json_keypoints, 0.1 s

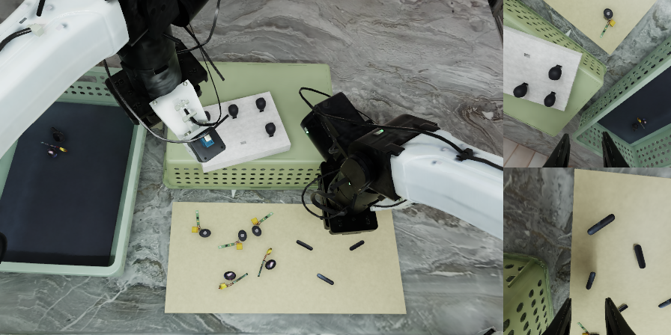R 252 -163 46, 11 0 -99, -99 -8 -11, 33. L 336 80 187, 8 -5 -100, -58 81 -9, 31. Camera 4 9 712, 43 -6 -90, -3 -100 6
{"right": {"points": [238.9, -163.3, 165.2, 277.7, -160.6, 48.6, 225.4, -164.8, 43.0]}, "left": {"points": [326.5, 86.1, 306.2, 321.1, 100.6, 184.6, 350.6, 59.6, 188.9]}}

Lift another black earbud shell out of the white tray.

{"right": {"points": [238.5, -164.4, 154.0, 276.1, -162.2, 37.0, 223.8, -166.8, 32.0]}, "left": {"points": [326.5, 62.6, 298.5, 323.9, 80.3, 177.0, 348.7, 35.2, 180.9]}}
